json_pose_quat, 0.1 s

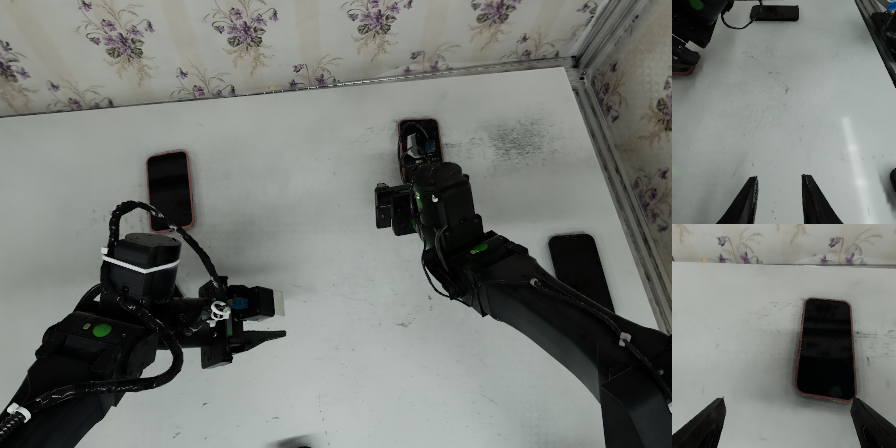R 491 -173 85, 79 5 -61, 6 -100 -2, 92. L 299 54 132, 2 -81 -58, -100 -1 -2, 32. Camera 174 -15 761, 37 -5 -93, -13 -99 0
{"right": {"position": [0.491, -0.173, 0.085], "rotation": [0.020, -0.898, -0.021, -0.439], "gripper": 0.092}, "left": {"position": [0.299, 0.054, 0.132], "rotation": [0.317, 0.627, -0.630, 0.332], "gripper": 0.032}}

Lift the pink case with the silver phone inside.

{"right": {"position": [0.516, -0.208, 0.063], "rotation": [-0.022, -0.896, 0.038, -0.442], "gripper": 0.093}, "left": {"position": [0.298, 0.054, 0.132], "rotation": [0.316, 0.625, -0.631, 0.333]}}
